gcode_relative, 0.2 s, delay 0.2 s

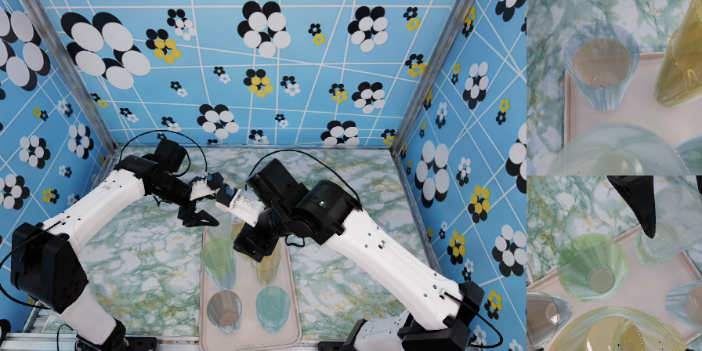R 184 -30 311, 23 54 -81, 92 -40 -1, 74. L 306 65 210, 1 -72 -70, -100 -3 2, 77. Camera -132 -79 889, 64 2 -77, 2 -100 -1

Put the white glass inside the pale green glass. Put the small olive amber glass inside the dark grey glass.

T1 G91 G1 X-4.5 Y2.6 Z-1.0 A-0.1 B0.1 C0.6 S69.0
T2 G91 G1 X0.0 Y0.0 Z0.0 A0.0 B0.0 C0.0 S72.6
